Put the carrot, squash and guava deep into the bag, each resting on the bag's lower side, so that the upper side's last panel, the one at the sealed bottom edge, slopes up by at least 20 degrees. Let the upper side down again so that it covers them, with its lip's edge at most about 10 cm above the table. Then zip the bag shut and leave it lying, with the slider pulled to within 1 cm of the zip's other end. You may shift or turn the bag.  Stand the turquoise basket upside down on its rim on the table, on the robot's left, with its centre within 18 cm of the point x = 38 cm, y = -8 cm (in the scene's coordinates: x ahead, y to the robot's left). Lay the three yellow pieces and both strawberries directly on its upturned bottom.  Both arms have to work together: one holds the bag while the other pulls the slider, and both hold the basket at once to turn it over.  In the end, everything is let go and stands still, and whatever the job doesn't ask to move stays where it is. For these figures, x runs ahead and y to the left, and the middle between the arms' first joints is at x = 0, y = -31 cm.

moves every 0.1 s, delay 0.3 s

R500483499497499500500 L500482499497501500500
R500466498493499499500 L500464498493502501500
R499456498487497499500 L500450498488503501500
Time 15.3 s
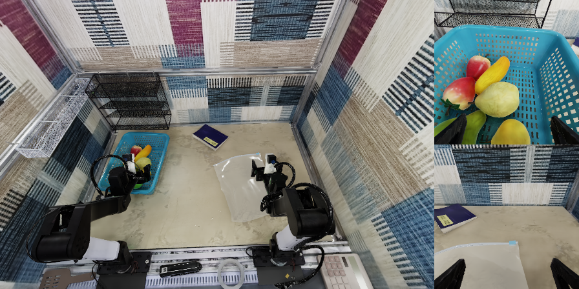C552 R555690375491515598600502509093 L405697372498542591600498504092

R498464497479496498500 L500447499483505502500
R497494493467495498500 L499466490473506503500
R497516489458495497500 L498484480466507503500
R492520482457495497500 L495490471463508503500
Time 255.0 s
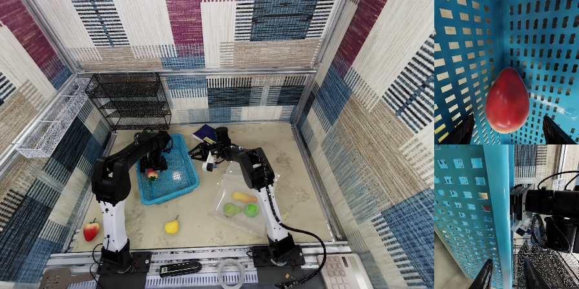C552 R465694383403509476491400501034 L419709367467594492588534534075

L499512500
L500512499
L500512499
L500512498
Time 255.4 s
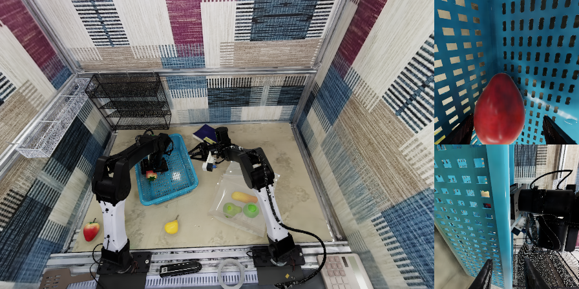C552 R465694383403509476491400501034 L418713367466594493588534534075

L500510498
L501509498
L502508498
L502508498
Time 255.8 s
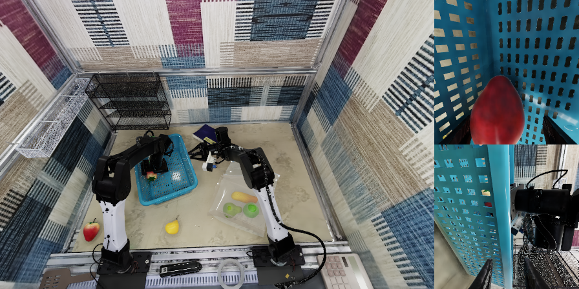C552 R465694383403509476491400501034 L418714367465594494587535534075

L502508498
L502508498
L502508498
L502508497
L502507497
L502507497
L503507497
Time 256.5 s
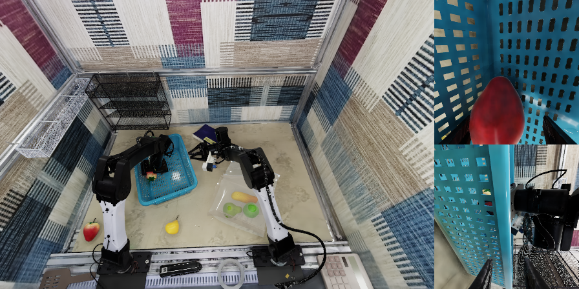C552 R465694383403509476491400501034 L418714367464593494587535535075

L503507497
L503507497
L502507497
L503507497
L503507497498500498500
L502506497498500498500
L502507497498500498500
L503506497498500498495
L503506497498500498495
L503506498498500497492
L504507498498500497492
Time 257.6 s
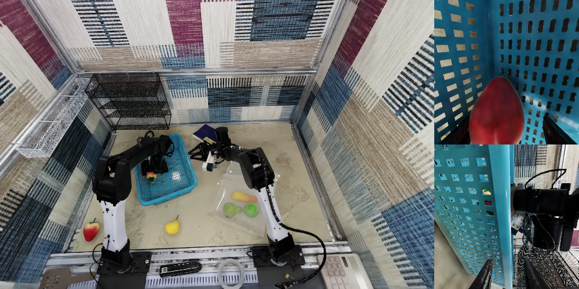C552 R465694383403509476491400501034 L417715367463593495586536535073

L505507498498500496492
L506507499498500496492
L507507499498499495492
L507507499498499495492
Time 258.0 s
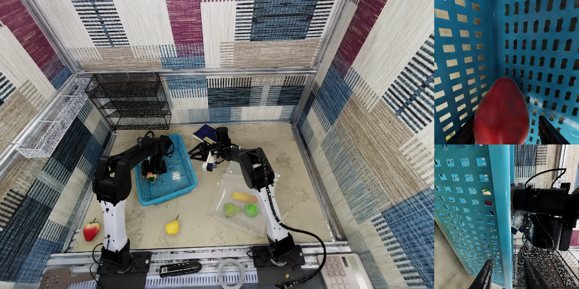C552 R465694383403509476491400501034 L416714367461592494586538535064

L509507499499499494492
L510508500499499494492
L510508500499499494492
L510508499499499494492
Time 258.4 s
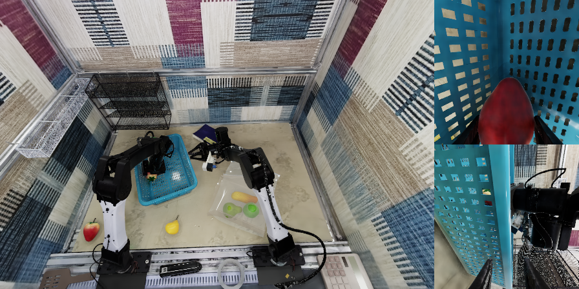C552 R465694383403509476491400501034 L415714367459591494585540534055

L510508500499499494506
L510508500499499494500
L512484500500499493500
L515461501501499493500
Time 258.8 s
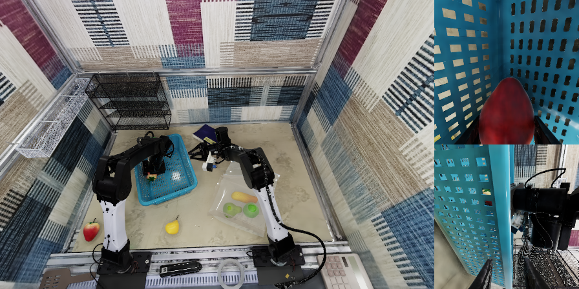C552 R465694383403509476491400501034 L415714367459591493585540534053

L518438503505499492500
L516420503509498494500
L513410497512497496500
L508425492510498497500
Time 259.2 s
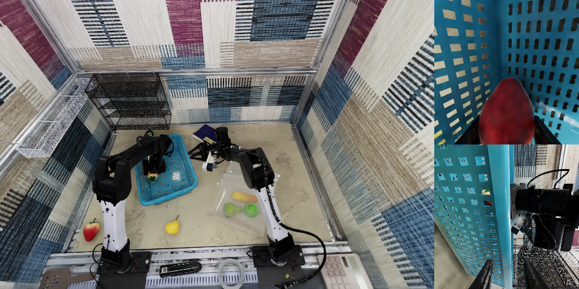C552 R465694383403509476491400501034 L417712368463593493586537536053

L506421491511498497500
L489430480510497498500
L476432472511497499500
L465449463507497500500
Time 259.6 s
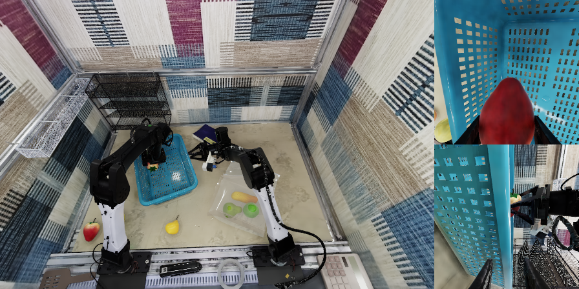C552 R465694383403509476491400501034 L421694370466594501586530540053

L458466463502497501500
L457484467497498502500
L470492477497501502500
L472492478497502502500
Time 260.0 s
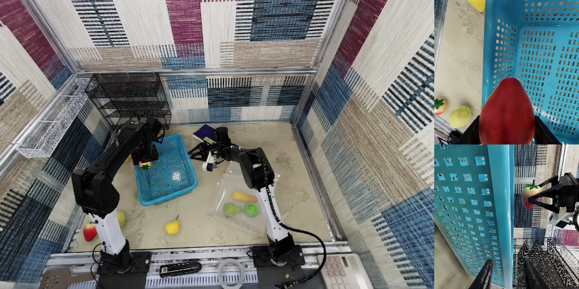C552 R465694383403509476491400501034 L414680362468594506585526547053

L471489478499503501500
L465488475499502501500
L471486480
L472488481500503500500
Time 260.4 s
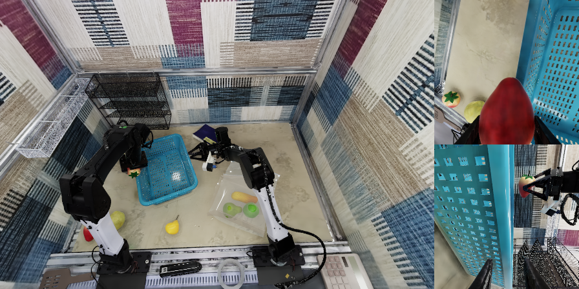C552 R465694383403509476491400501034 L406685355466594496583532546053

L472490481499503500500
L467493476498503500500
L472490481
L473490481502503500500
